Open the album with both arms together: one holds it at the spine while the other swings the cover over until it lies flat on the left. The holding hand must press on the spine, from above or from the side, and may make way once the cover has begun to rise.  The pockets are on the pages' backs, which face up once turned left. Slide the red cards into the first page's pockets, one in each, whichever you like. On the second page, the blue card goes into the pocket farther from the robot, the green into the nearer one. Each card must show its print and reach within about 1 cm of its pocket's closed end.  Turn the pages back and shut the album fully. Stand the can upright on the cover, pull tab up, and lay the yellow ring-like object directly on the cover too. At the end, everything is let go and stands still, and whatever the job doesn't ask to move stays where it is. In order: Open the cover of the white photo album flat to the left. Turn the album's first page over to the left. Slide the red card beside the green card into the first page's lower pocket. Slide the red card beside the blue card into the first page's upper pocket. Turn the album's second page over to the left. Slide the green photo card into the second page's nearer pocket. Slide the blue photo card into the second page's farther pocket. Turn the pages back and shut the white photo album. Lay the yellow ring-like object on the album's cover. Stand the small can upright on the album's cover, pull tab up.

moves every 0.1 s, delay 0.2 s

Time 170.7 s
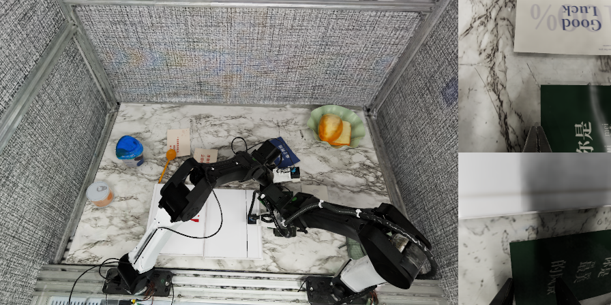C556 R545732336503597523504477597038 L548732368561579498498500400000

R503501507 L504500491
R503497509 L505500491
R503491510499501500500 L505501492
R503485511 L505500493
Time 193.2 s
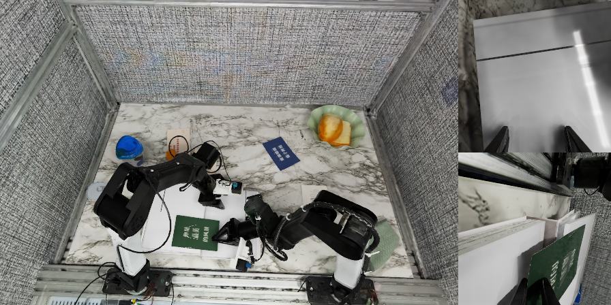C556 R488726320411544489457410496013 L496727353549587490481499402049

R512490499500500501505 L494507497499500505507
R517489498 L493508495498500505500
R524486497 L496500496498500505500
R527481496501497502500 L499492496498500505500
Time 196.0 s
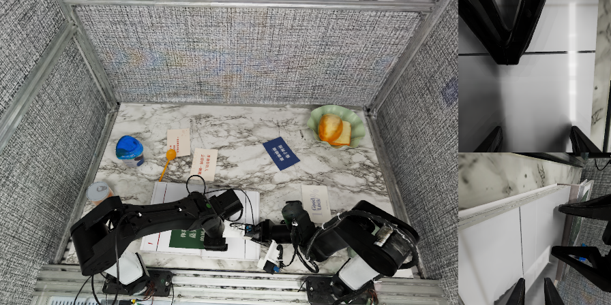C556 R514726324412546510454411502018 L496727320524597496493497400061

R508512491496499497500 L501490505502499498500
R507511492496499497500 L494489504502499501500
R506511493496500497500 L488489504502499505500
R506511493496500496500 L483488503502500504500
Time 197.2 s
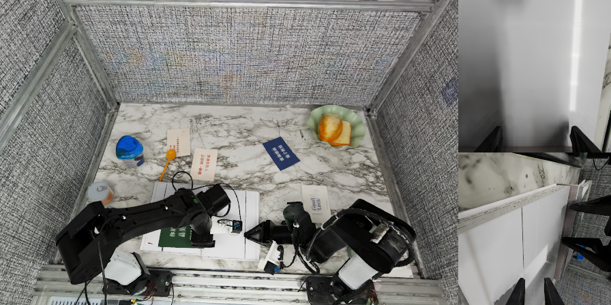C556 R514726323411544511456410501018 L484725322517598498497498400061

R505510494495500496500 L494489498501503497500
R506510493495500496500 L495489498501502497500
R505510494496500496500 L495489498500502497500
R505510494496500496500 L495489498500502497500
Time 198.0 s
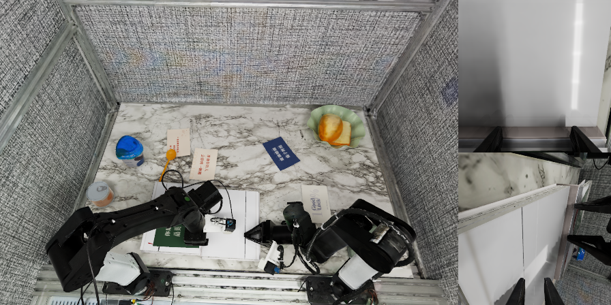C556 R514726323411544511456410501018 L480723323518598499496500400061

R505510494496500496500 L488494495
R505509494496500496500 L486495495
R504509495496500496500 L484495495
R504509495496500496500 L483496494
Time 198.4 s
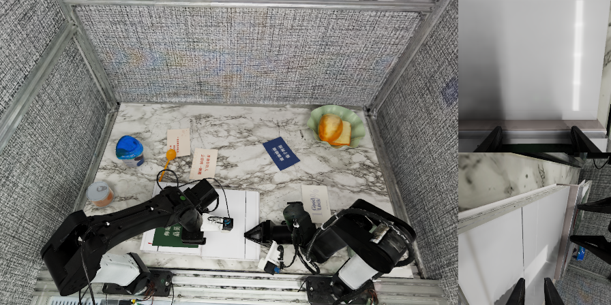C556 R514726323411544511456410501018 L479722323521598499495500400061

R504509494496500496500 L483497494499501503500
R505510494495500496500 L485496493499502503500
R505509494496500496500 L488493493499502502500
R505509494496499496500 L491488494
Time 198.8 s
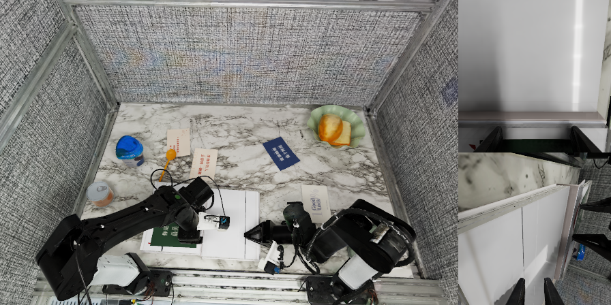C556 R514726323411544511456410501018 L477721324522598499496500400061

R505509494496500496500 L494483495
R505509494496500496500 L497480496
R505510494495500496500 L499478498
R504509494496500496500 L502478500
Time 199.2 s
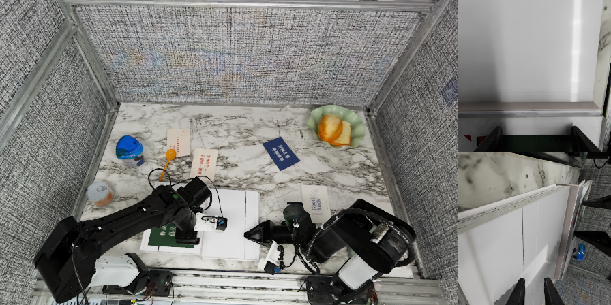C556 R514726323411544510456410501018 L474720322518598497496498400061

R504509495496500496500 L504477502502501498500
R505509494496500496500 L505477502503501497500
R505509494495500496500 L505477503503501497500
R505510494495500496500 L504481502503501497500
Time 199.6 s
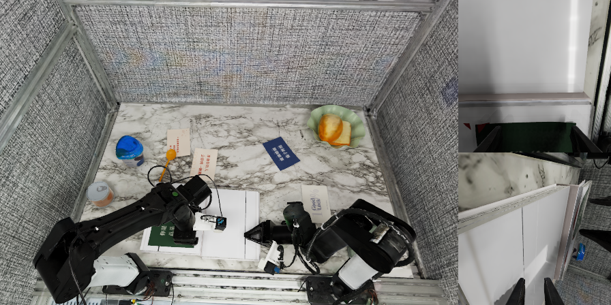C556 R514726323411544510456410501018 L473718322517599496496497400061

R504509494496500496500 L504483502503501497500
R505510494496500496500 L504485502503501497500
R505509494496500496500 L505485502503501496500
R504509495496500496500 L505485502503501496500
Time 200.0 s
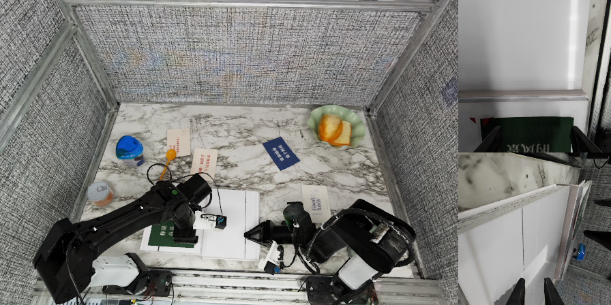C556 R514726323411544510456410501018 L473716322516599496496497400061

R504509495496500496500 L506485503503501496500
R505509494496500496500 L505487502503501496500
R505510494495500496500 L503493500
R505509494495500496500 L501498498
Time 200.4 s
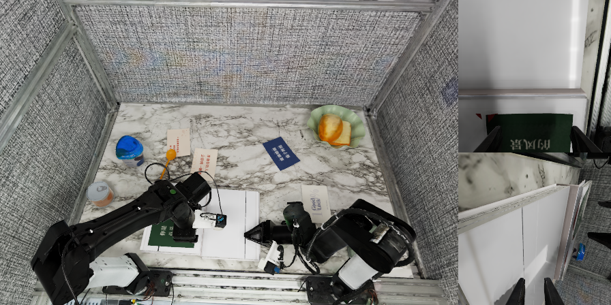C556 R514726323411544510456410501018 L474713323518598498496499400061

R504509494496500496500
R505510494495500496500
R505510494495500496500
R505509494496500496500
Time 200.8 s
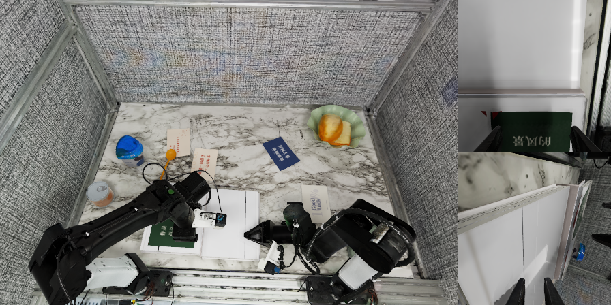C556 R514726323411544510456410501018 L474712323519598499495500400061

R505493495493505493522 L503479503500497496460
R505476495491509489522 L505458507502494493460
R508474499489512486512 L513457520503492490460
R506473507490512488500 L516470528502491490477
R502471516492512491500 L517489532499491492490
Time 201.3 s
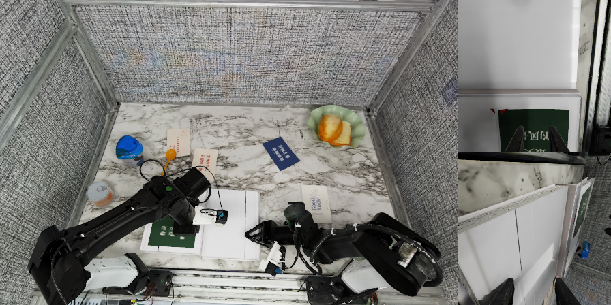C556 R517723321414550512450414507038 L477705324524597501496502400016

R503471522495512494500 L520500536498491493500
R502468529498511497500 L525499541501491492500
R502466535500511499500 L528497545503491491500
R496466530504508503500 L521496534503493492500
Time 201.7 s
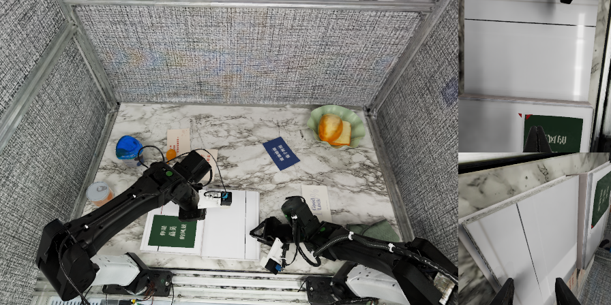C556 R521722322426566513438426524038 L482700333531595502503502400000

R495467532505506504500 L520496535503493492500
R497468536505506503500 L521497537503492491500
R498464545506508503500 L526497545503491491500
R492463538509505505500 L520498536503493492500
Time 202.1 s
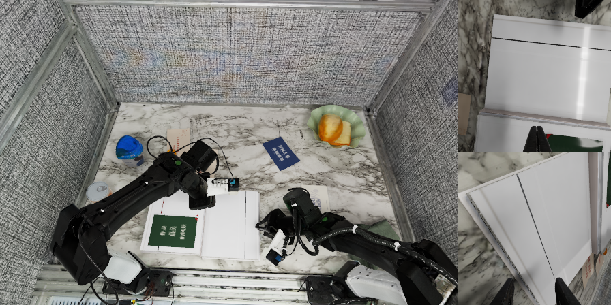C556 R527721328434574515435434537038 L489700342537593505508503400000

R494465536509504504500 L520498536503493492500
R497467538507505503500 L520498538503492491500
R499466547507507502500 L525498546503491491500
R494466541509504504500 L519499536503493492500
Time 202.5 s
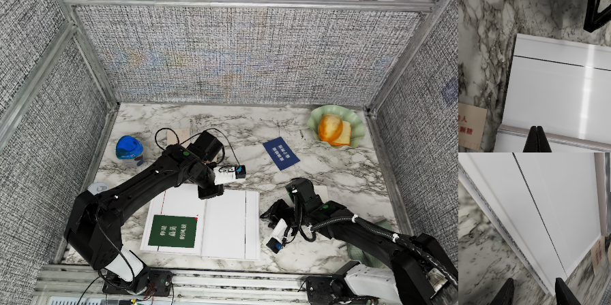C556 R531720335441579517434441546038 L496699353542590509513504401000

R495468539510504503500 L519500536503493492500
R498469541509505502500 L520500539503492491500
R501468549508507501500 L525501547503491490500
R496468543510505503500 L519501538503492492500
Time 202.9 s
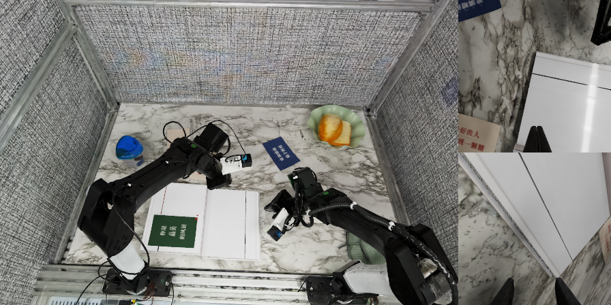C556 R534719341446582517434446552038 L502700361547588512517504402000

R497470542510505502500 L519502537503492492500
R499472543509505501500 L520502540503492491500
R502472551509507500500 L524503548504492490500
R498471545511505501500 L518504538503493492500
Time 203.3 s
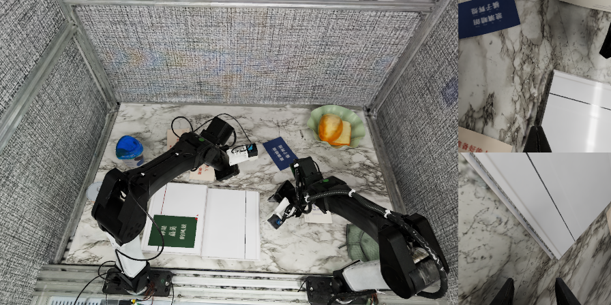C556 R539718349453586517436453560038 L509701371552584516523504403000

R499473543510505501500 L517504537503492492500
R501475544509506500500 L519503540503492491500
R504476552509508499500 L524504548504491490500
R500475544510506500500 L517505538503493492500
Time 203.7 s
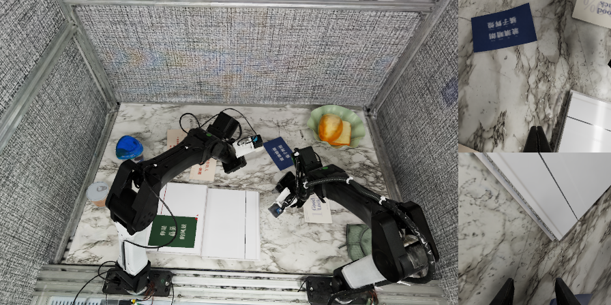C556 R543718356459590518437459566038 L515703381556581520528504404000

R500475544510506500500 L516507537503492492500
R501477545509507499500 L518507540503492491500
R504478553508509499500 L523508548504491490500
R501478546509507500500 L516507538503493492500
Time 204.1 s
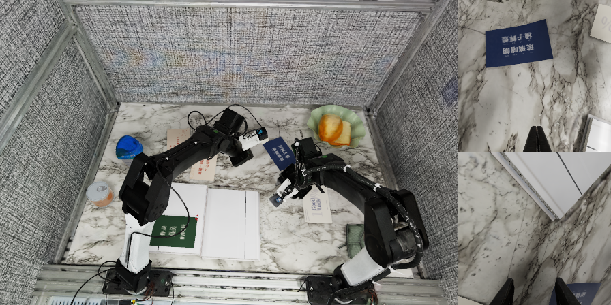C556 R546718363466592518439464570038 L521706389559578523532504405000

R502478544509507500500 L515509537503493492500
R502479543509507500500 L516508540503492491500
R504480549509509499500 L521509548504491489500
R501480543510507500500 L514509538503492491500
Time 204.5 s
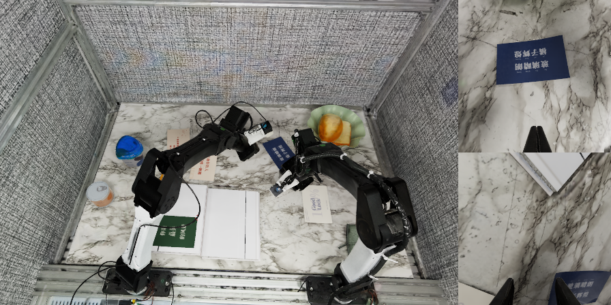C556 R550719370473595516441470575038 L527709398562574527537503407000

R502480543509507500500 L513510537502492492500
R503480545509508499500 L515508540503492491500
R502480547509508499500 L516506541504493491500
R505482548509509498500 L515511538503492492500
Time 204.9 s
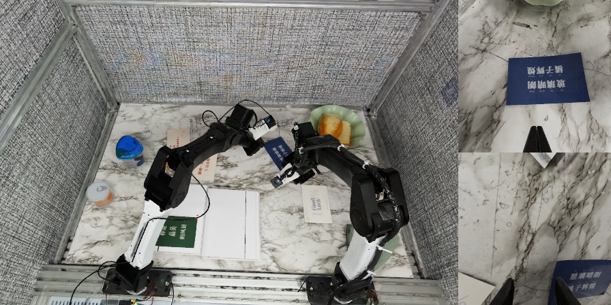C556 R553720376479597515444476579038 L533712407565569531542502409000

R506483548508510498500 L513513537502492492500
R507487550507511497500 L514513539503492491500
R508490549507511496500 L514514539503492491500
R503488539508508498500 L507512529502493494500
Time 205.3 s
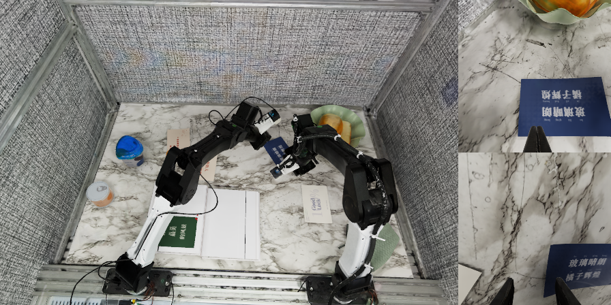C556 R558721385487598513450482585038 L541715418568563536546501411000

R500493532509505500500 L504514524501494495500
R498495529511503502500 L501515519501494496500
R496495530512503503500 L500515519501495497500
R495496530512502504500 L498520515501495498500
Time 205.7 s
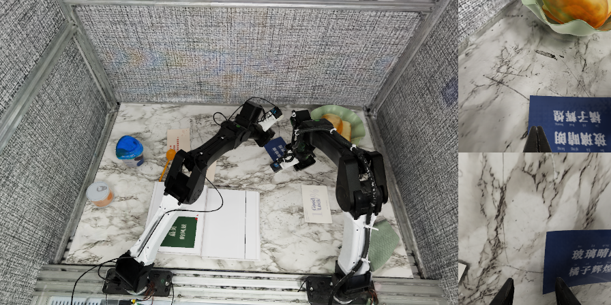C556 R560725389493599510454488588038 L544718423570560539549500413000

R493495529513502504500 L496520513501496498500
R492495528513501504500 L495519511501496499500
R492494528513501505500 L495519511501496499500
R492493529513501505500 L494524510500496499500
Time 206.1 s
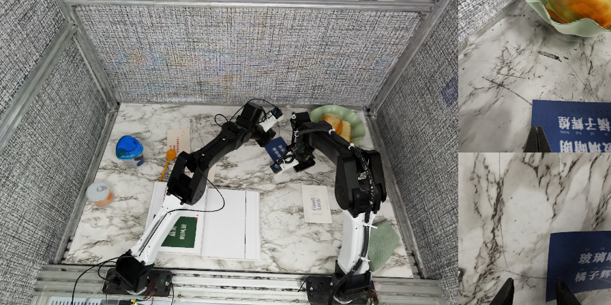C556 R561728389494599510454489588038 L546720425571558540549499413000

R491493529513501505500 L494526510500496499500
R491493529512501505500 L494527510500496499500
R491491529512501505500 L493524510500496499500
R491489528512501505500 L493521509500496499500
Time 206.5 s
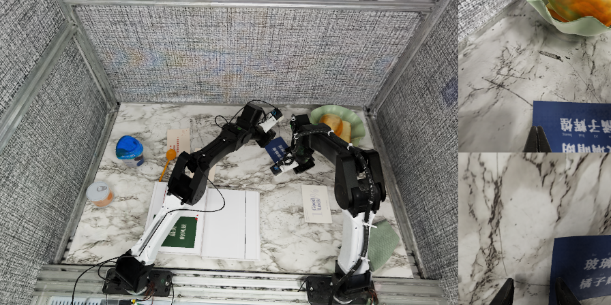C556 R561731389494599510454488588038 L546722425571558540549500413000

R491486528513501505500 L493518509500496499500
R491485528513501505500 L493516509500496499500
R491485528512501505500 L493514509500496499500
R491484528512501505500 L493515509500496499500
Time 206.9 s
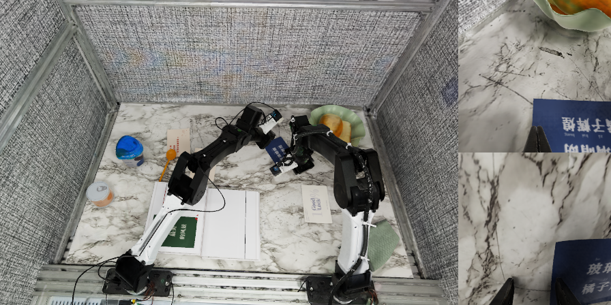C556 R561732389494599510454488588038 L546724425571558540549500413000

R491484526512501504500 L494514508499496500500
R492485523510501504500 L495511506499497500500
R493487518508501503500 L498504503
R495489512506500503500 L501495502
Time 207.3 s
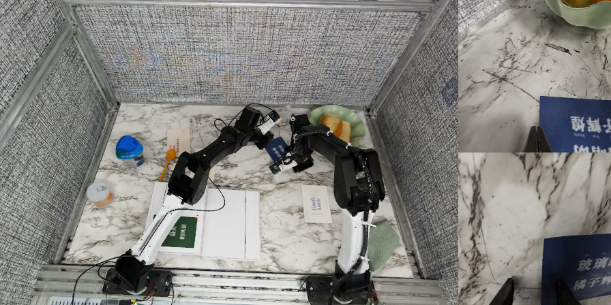C556 R561731392493599515455484588038 L544728427570558541552498414000

R497494505503500502500 L502491502
R499496501 L502492501
R500497499 L502493500
R500497499 L502493500
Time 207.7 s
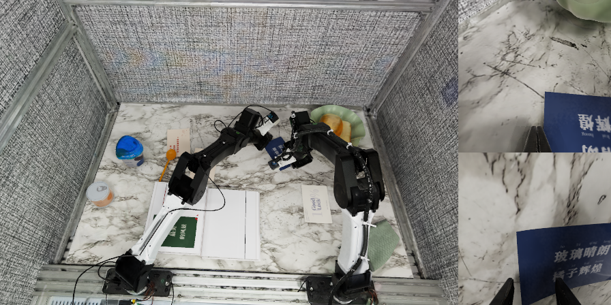C556 R559729396491597520456478587038 L544730427569558542553498415000

R501497499 L502493500
R501497499 L501493500
R501497499 L501494500
R501498499 L501495500
L501495500
R501500498 L500495500
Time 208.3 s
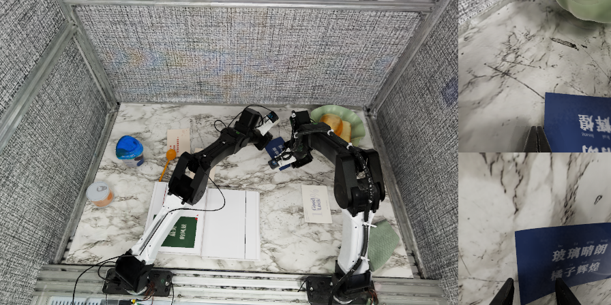C556 R559728397490597521456477587038 L544729427569558542553498415000

R501501498 L500496500
R501501498 L500498499
R500501498 L500497499
R500501498 L500497500
L500497500
L500497500
L500497500
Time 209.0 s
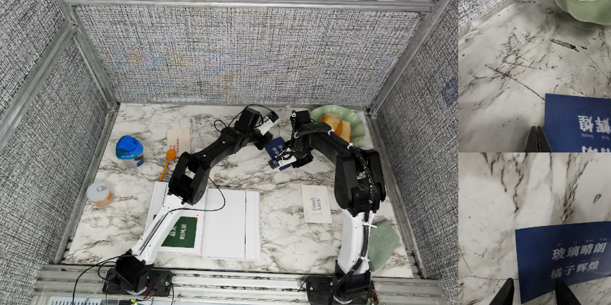C556 R559728396490597521456477587038 L544729428570558542553498415000

L500496500
L500496500
L500496500
L500497500
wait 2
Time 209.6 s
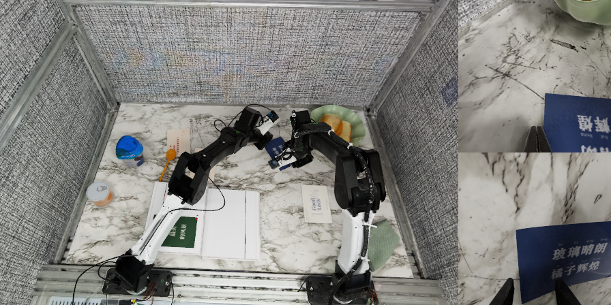C556 R559728396490597521456477587038 L544728428570558542553498415000

L500502500
L500503500
L500503499
R499505500 L500508500
R499508500 L500513500
R499508500 L500513500
R499509502 L500515500
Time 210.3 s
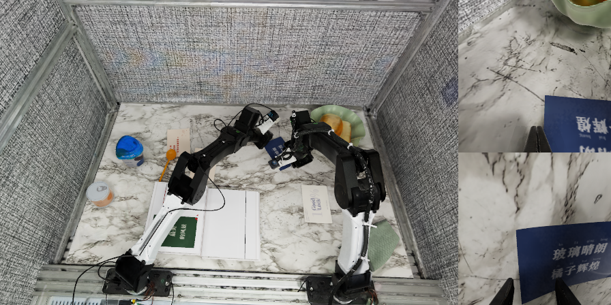C556 R559728396490597520456477587038 L544727428570558543553499415000

R499509503 L500518500
R499510503 L500519500
R499511502 L500522499
R499512502 L499525498
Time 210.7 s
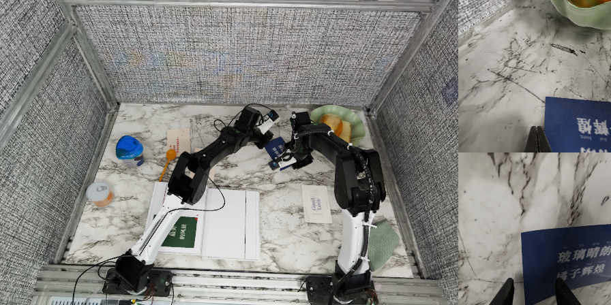C556 R560729395491598520456478587038 L544727428570557543553499415000

R499513502 L499527497
R499513502 L499529496
R499514502 L501527497
R500513502 L501525498
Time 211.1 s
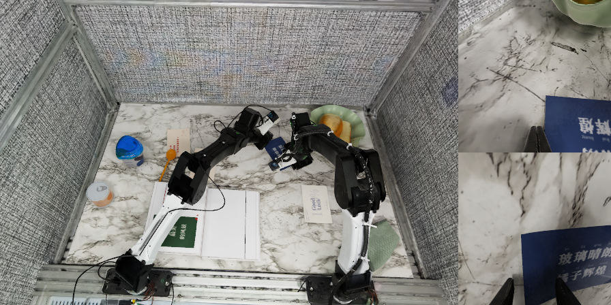C556 R560730396490597520456478587038 L544729428570557543553499415000

R500513501 L500522499
R500513501 L499523499
R499513500 L498524498
R499512501 L498524498498500502500
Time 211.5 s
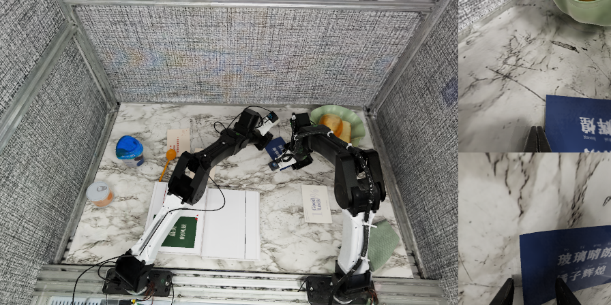C556 R560730396490597521456477587038 L544729428570556544553500415000

R499512501 L498524498498500502500
R500512500 L498522498
R500511499 L498521498498500502500
R500508499 L498517498498500502500
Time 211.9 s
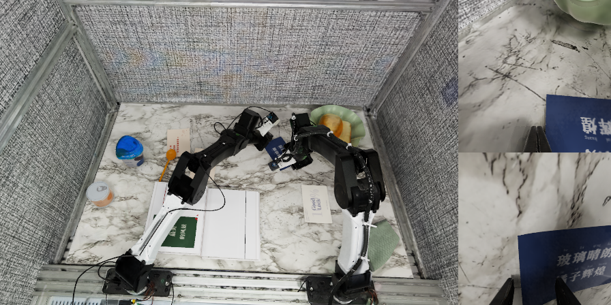C556 R559731396490597521456477587038 L544731428571556544553500415000

R500506499 L498512498
R500506499 L498512497497500502500
R500506499 L498512497497500502500
R500506499 L498512496497500502500
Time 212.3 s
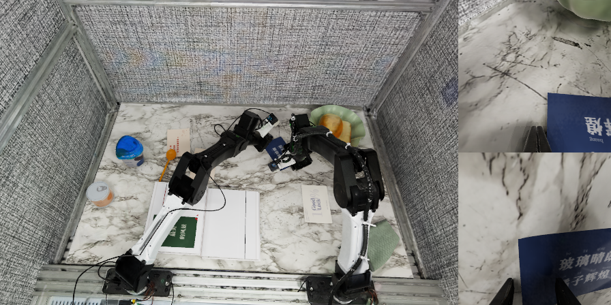C556 R559732396490597521456477587038 L544732428571555544553500415000

R500506499 L498511496497500502500
R501506499 L497512496497500503500
R501505499 L497511497497500503500
R500506499 L497511497497500502500
R500506499 L497511496497500502500
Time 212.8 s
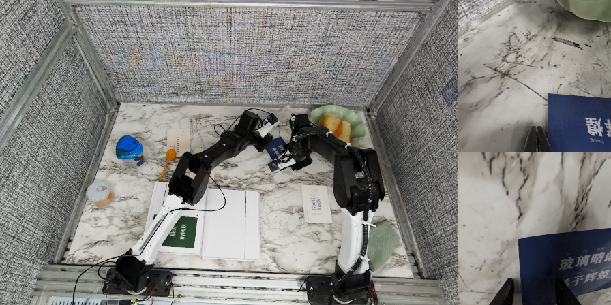C556 R559732396490597521456477587038 L544732428571555544553500415000

R500505499 L497511496497500502500
R500506499 L497511496497500502500
R499507501 L498509496497500502500
R499507503 L498507495497500502500
R498507504 L499506495497500502500
R497507506 L498506495497500502500
R497507506 L499506495497500502500
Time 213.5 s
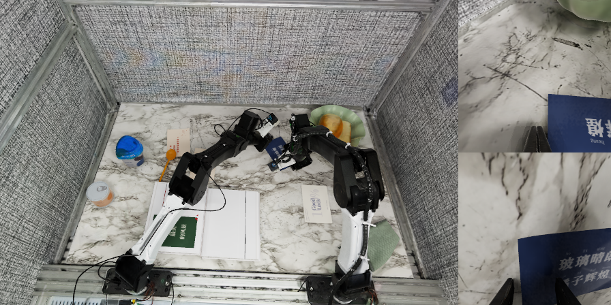C556 R559732397490597521456477587038 L545732429571555544553500415000

R497507505 L499506494497500502500
R496508504 L499507494497500502500
R496508504 L499506494497500502500
R496508504 L499507495497500502500
